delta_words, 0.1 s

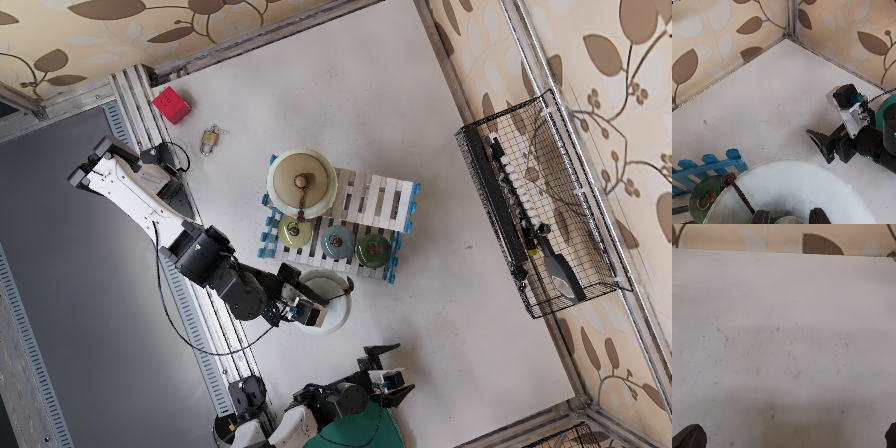R 153 1211 -267, 88 39 27, 32 -7 -95, 90. L -30 942 -101, 80 49 -33, -40 4 -92, 19. Camera 1296, 0 100 5, 100 0 0

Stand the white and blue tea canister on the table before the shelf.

R right 0 L left 17 down 12 near 8 tipnear 3 tipright 2 close 19
